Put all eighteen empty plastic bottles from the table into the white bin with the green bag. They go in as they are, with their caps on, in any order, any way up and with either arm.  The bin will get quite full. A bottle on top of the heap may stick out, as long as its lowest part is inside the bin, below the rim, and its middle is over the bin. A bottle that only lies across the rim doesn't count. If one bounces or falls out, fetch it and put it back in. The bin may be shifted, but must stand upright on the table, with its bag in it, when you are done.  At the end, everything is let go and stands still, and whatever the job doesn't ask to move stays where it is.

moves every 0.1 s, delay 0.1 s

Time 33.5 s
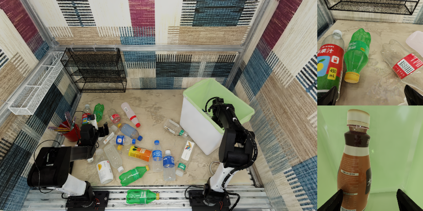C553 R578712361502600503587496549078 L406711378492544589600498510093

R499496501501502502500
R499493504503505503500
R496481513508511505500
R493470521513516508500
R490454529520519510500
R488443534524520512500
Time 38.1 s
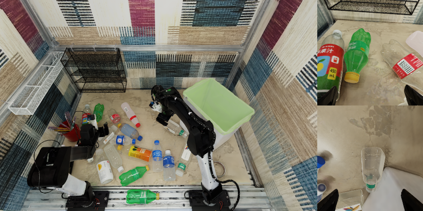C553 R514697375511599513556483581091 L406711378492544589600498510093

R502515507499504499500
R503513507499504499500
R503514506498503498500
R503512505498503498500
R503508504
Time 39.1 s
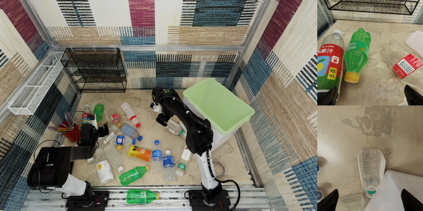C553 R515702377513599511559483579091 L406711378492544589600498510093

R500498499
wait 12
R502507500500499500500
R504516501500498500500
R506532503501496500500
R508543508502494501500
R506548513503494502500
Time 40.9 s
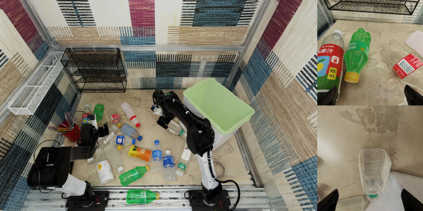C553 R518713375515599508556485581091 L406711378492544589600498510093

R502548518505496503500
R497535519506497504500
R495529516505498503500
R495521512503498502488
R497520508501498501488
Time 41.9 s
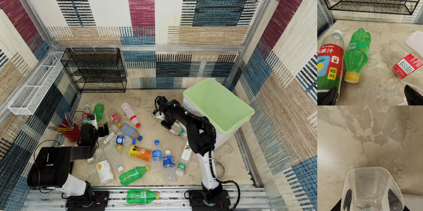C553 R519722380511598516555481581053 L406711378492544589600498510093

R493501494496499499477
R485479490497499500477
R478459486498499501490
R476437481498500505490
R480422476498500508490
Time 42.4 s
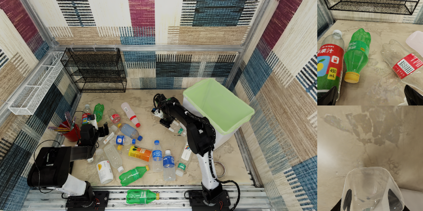C553 R514713380510598517554480582053 L406711378492544589600498510093

R491411473500502512490
R497406472501502514490
R501408470502503517490
R502413471503503518490
R507418472505506520490
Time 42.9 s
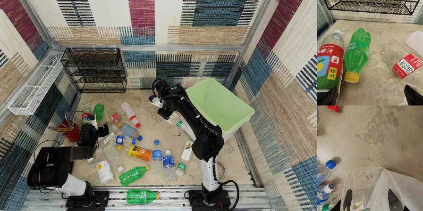C553 R511672372491596527560483579053 L406711378492544589600498510093

R511419474506508522490
R518420479508511525490
R522419484510513528490
R528424489511516530490
R530426494512518531490
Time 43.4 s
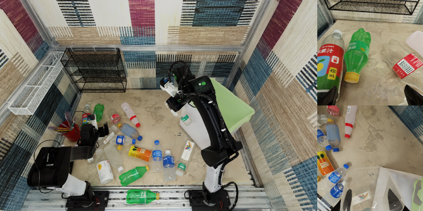C553 R521643367472585545575490566053 L406711378492544589600498510093

R534431499513519531490
R536431505515520531490
R542438513517518527490
R546441521520516522490
R548460528518511513490
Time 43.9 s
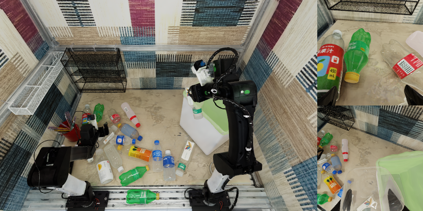C553 R543620366468565569592506538052 L406711378492544589600498510093

R548475533515508506490
R543502535507505501490
R539523536501504499490
R530549535493505502490
R525560530490507504490
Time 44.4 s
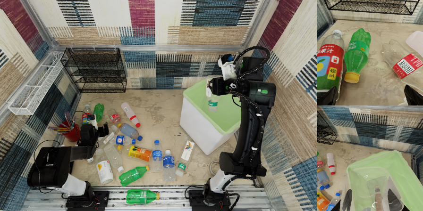C553 R564627375478565572597510521052 L406711378492544589600498510093

R515563522489509508490
R511561518490511509490
R507563517492508506490
R506567517493504503490
R503569518497494496490
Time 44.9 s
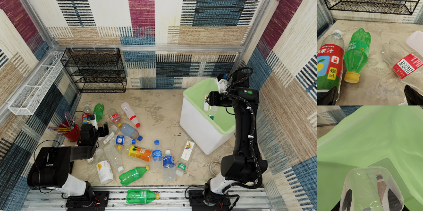C553 R567660376477581554597523507052 L406711378492544589600498510093

R501570519500485491490
R498565518503477488490
R496562518505472488490
R494559517504470489490
R491557514503470491490
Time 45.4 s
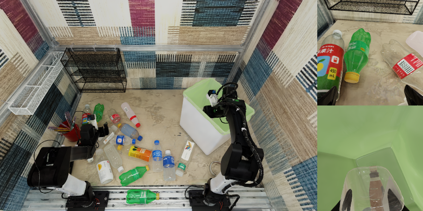C553 R568688376476587542595514526052 L406711378492544589600498510093

R489544512503473495490
R487534510503477498490
R488526509503481499490
R489526506501485500490
R490522504500489501527
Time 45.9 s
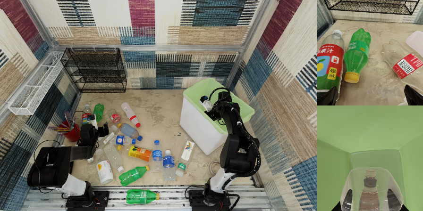C553 R567698378472588538588507547051 L406711378492544589600498510093

R490519503499492502527
R490515502498494503521
R491511504499495503500
R491510504499496503500
R491509504499496503500
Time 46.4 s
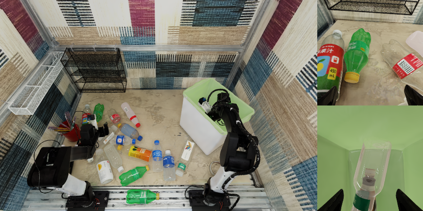C553 R566701378471589536586507551076 L406711378492544589600498510093

R492507503500497503500
R495503503501498502500
R497500502
hold
hold
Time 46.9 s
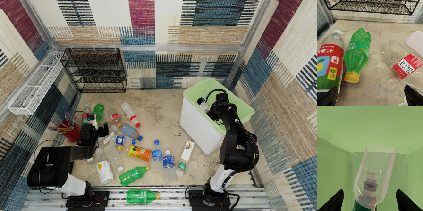C553 R564703379468588535584509554076 L406711378492544589600498510093

R500501499
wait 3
R503494500499504499500
R506488500500507498500
R511469501502517499500
R516449503504525499500
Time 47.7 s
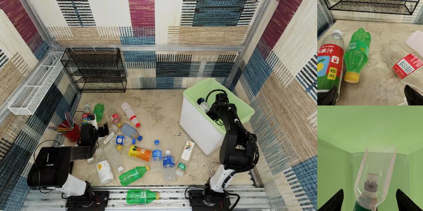C553 R565703379469588535586510550076 L406711378492544589600498510093

R516424505507532505500
R515407507511536510500
R510402504509536516500
R506405499506535521500
R497408497504526521500
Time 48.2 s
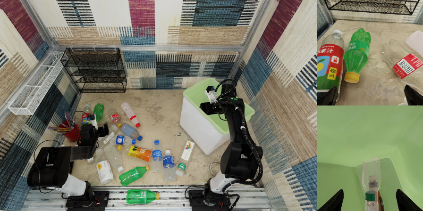C553 R566673383476580555597517519076 L406711378492544589600498510093

R489410494503519520500
R478424494506501508500
R470442497509487497500
R456470499508474490500
R451482502508468486500
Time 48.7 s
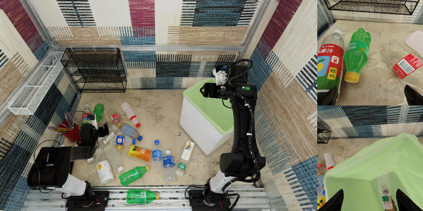C553 R557642384469569566595522522076 L406711378492544589600498510093

R446487501511465484500
R443488499515463483500
R439495494516463482500
R437498494517463481500
R433507494514466482500
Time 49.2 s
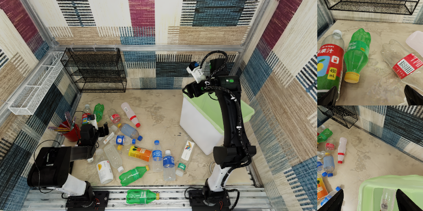C553 R532641385452568555575499566076 L406711378492544589600498510093

R431515494511468483500
R434529491502474485500
R437537490496480487500
R443546488489487490505
R446551485485493492505
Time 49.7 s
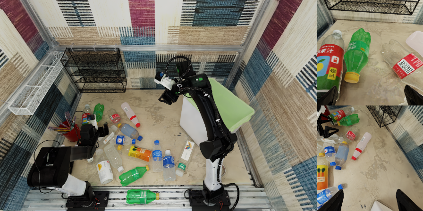C553 R500653382444576533542491590078 L406711378492544589600498510093

R449555483483499493500
R450554484483504494500
R450557485484509495500
R450561490485513496500
R451564493489518497500
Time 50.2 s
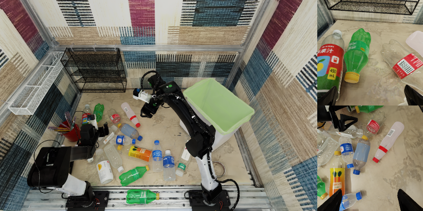C553 R477678372449585510538511592081 L406711378492544589600498510093

R450563497492521498500
R458556503497521500500
R463548509501519502500
R476533515503516502500
R484521519504512503500
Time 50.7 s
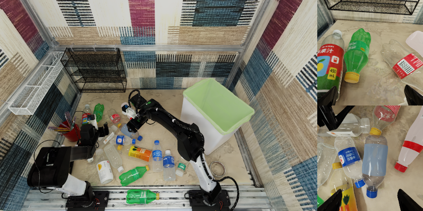C553 R462703365455589508553520583081 L406711378492544589600498510093

R491508519505509503500
R496502515505507502500
R499500512504505500500
R500499510503504500500
R500499508503503500500
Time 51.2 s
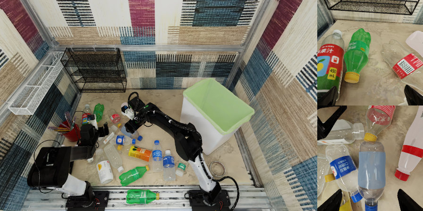C553 R459705368453588512556519580081 L406711378492544589600498510093

R500498508503503500500
R500499507502503500500
R500499505
R500499503
R500500502
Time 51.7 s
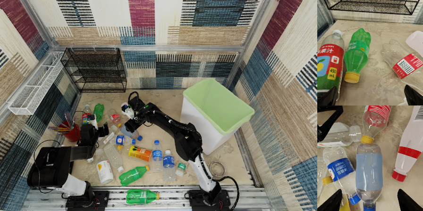C553 R460705369454588515559517579081 L406711378492544589600498510093

R500499502
hold
hold
R499498501
R500498501
R500498501
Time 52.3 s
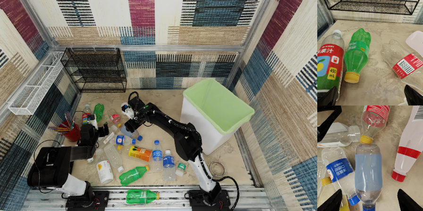C553 R459705370454588515559517579081 L406711378492544589600498510093

hold
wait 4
R495507501
R490514502501498500500
R480527505501497500500
R471538507501496500500
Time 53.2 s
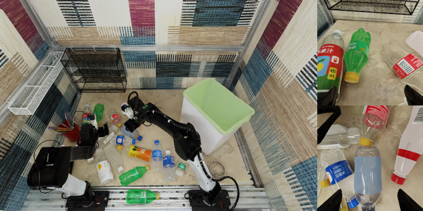C553 R458708371454588515559517579081 L406711378492544589600498510093

R466543506502496500500
R466543503502496500500
R474531501502497501500
R480518502503498502500
R487506503503499502500
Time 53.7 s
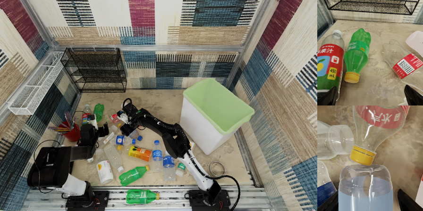C553 R448726373455588512556517581081 L406711378492544589600498510093

R489501503503500502500
R491501501502500501480
R493504499501500500480
R495504497501499500460
R497502496501499499467
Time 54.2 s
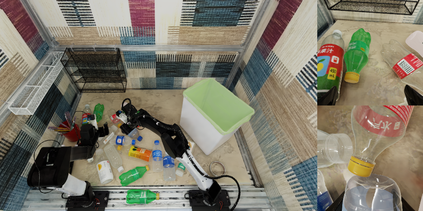C553 R446725375453587514556517581054 L406711378492544589600498510093

R498494495500499499476
R497487495500499499476
R500467496501499499476
R504453496
R519444495501500496490
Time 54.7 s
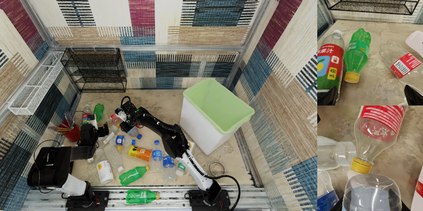C553 R445717377452586516556516581054 L406711378492544589600498510093

R534439495502500493490
R553436494503500490490
R563423496506501490490
R569411499510502492490
R569407498513503493490
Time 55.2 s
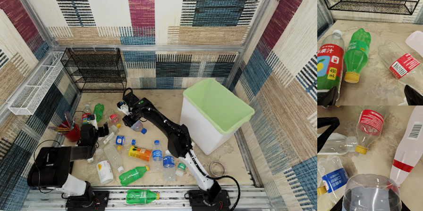C553 R459697376459589519558509581054 L406711378492544589600498510093

R569413494514503493490
R569421492513503492490
R570428491513503491490
R571433491514504491490
R574433492515505492490
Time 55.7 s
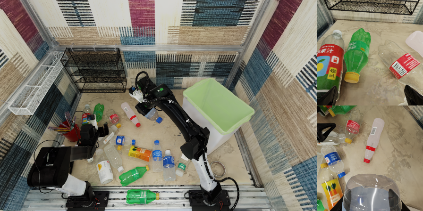C553 R485664376467586538563490577054 L406711378492544589600498510093

R577431491516505493490
R578432491517505493490
R578435492517505494490
R579441494516505495490
R581447495515504495490
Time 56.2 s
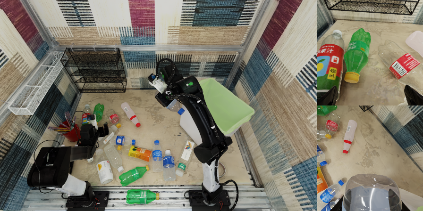C553 R511642377474579556568474568054 L406711378492544589600498510093

R581460499512501496490
R579470501509498497490
R576485504506493498490
R571495506503489499490
R558507504501486500490
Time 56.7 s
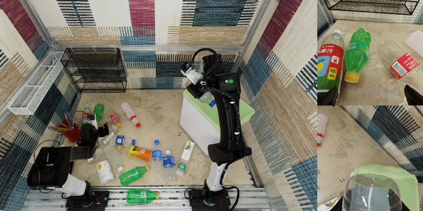C553 R552633382482573566572464559054 L406711378492544589600498510093

R545514503500483500490
R529530500497481500490
R519536499497480500490
R511550495494483499490
R506551492496485499490
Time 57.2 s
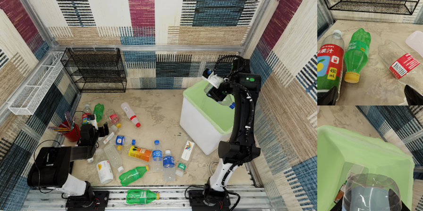C553 R567649383474581553564473572054 L406711378492544589600498510093

R501555489496491498490
R499557490496496498490
R500561493495503497490
R502565496494508495490
R505562499494513493490
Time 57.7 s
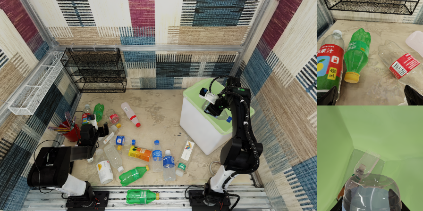C553 R569680377473589537562487577054 L406711378492544589600498510093

R504558501495515492490
R505548504497514492490
R507544505497513492490
R507535506498511493490
R505533505497508495490
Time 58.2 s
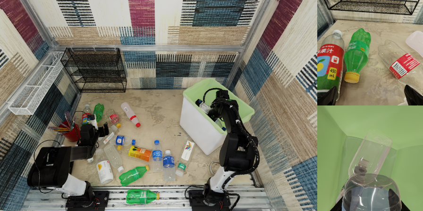C553 R570700377486594532572488568054 L406711378492544589600498510093

R502526501497505496490
R500522498496503498490
R497520493495502499530
R495518491494501500530
R493517489494500501523
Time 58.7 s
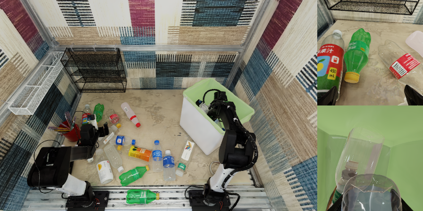C553 R573703381492593535575483564081 L406711378492544589600498510093

R493518487493499501500
R493518487493499501500
R493518487493499501500
R493518487493499501500
R493518487493499501500
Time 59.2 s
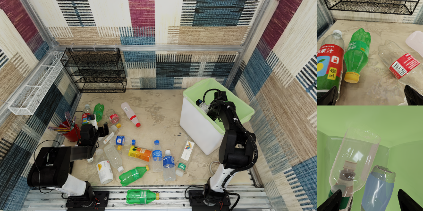C553 R573703381492593535575483564082 L406711378492544589600498510093

R493518487493499501500
R493518487493499501500
R493518487493499501500
R493518487493499501500
R493518487493499501500
R493518487493499501500
R490511485494498502500 L500495496
R487503483495498503500 L501489493
R481481481500495507500 L504477485499500499500
R475460479505492512500 L507469478498499499500
R473435482513485514500 L515472482491497496500
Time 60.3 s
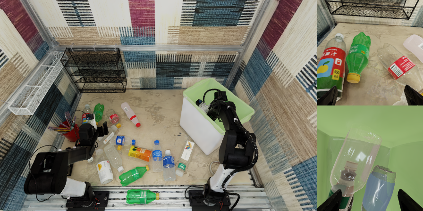C553 R571701379488593535575485565082 L406703376492541591600498510093

R475417487520479515500 L521483489484495494500
R481411491525472509500 L529493502476492491500
R487414491526469504500 L533499507471488491500
R489420485526469497500 L536504511468484491500
R491421481527471494500 L536510510466482493500
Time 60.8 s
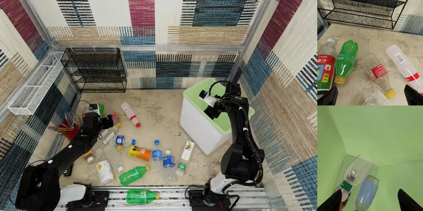C553 R568670381470577556557467576082 L422690381495557582599489513093

R495427472520489498500 L532514507466480495500
R499430465513507504500 L529514505467479497500
R500444461505522510500 L527513503469479499500
R503455461499532515500 L525512501470480500500
R508469464496539518500 L523514497473482501500
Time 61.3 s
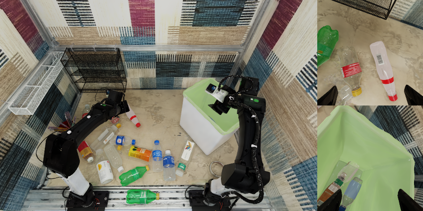C553 R569644372474564572561453564082 L441689393489580558593489534093

R511478467495543519500 L520515495474483502500
R511484468495544520500 L518519493476485502500
R512488467496545520500 L517520493478487502500
R515491467498546520494 L513530490480489502500
R517493467500547520494 L510537488482491501500
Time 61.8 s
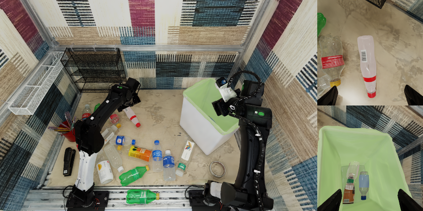C553 R571635361499563578592470525080 L453692401485590541587492549093

R518494466502548519492 L502538485484493502500
R520496466502548519500 L498533485487495503500
R522499466503548518494 L496521487491497503500
R525499466505549517500 L496512490494498502500
R526499464507549515495 L496510491494499503500
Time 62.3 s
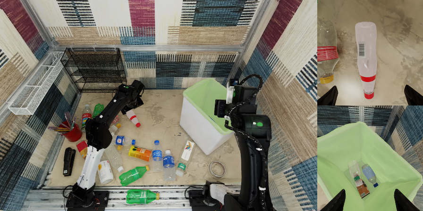C553 R574634352525564573596491475069 L455700399483593531584497554093

R528499462509550514500 L496510491495499503500
R531506462507550513500 L496510491495499503500
R533513462505549512500 L496509491495499503500
R532525469497541510500 L496508492495499503500
R528535476490533508500 L497507493496499503500
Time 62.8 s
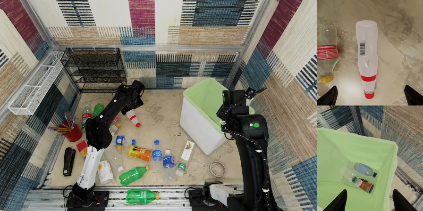C553 R581637342549567555570507429067 L454701398482594530584499555093

R521533484488522506500 L498506495497500502500
R516529487488514503500 L499502498
R509518488492507501500
R504511489495503501500
R502507490497502500500
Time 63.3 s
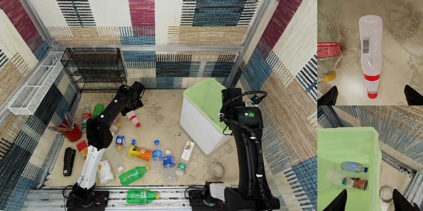C553 R586645340553575539556503417067 L454703397481594527584501555093

R502506491497502500500
R502505491497502499500
R502505491497501499500
R502504492 L500498501
R502502494 L500498501
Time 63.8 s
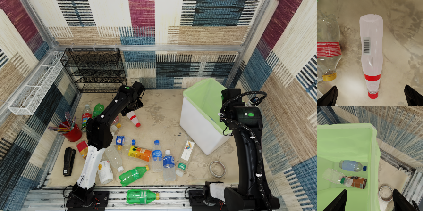C553 R586647339553577536555501417067 L454703397480594526584502555093

R502498496 L500498501
R502497497 L500498501
R502498499 L500497501
R502499500 L500498501
L500497501
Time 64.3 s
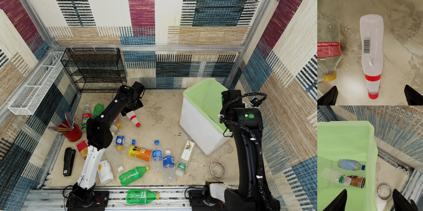C553 R586647338553577536555501416067 L454703397480594526584502555093

L501497501
L500498501
L500498501
L501497501
L500498501
L500498500
L501498501
L500498501
L500498500
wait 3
R503497506501501498500
R507495512500502497500
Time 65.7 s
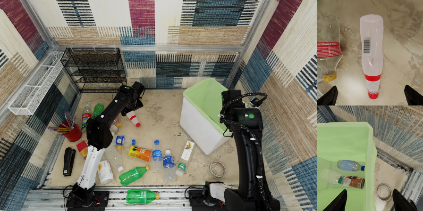C553 R586647338554576536554501416067 L454703397480594526584502555093

R513504518500503496500
R518514523500503496500
R515518519501501497500
R511517515
R505508511503499499478
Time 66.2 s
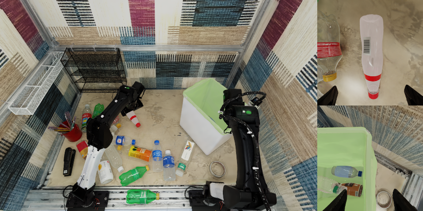C553 R592653342559575530551495414067 L454703397480594526584502555093

R501502507504499499478
R499500505504499500468
R498501503503499500479
R498500502502499500464
R498498502502499500474
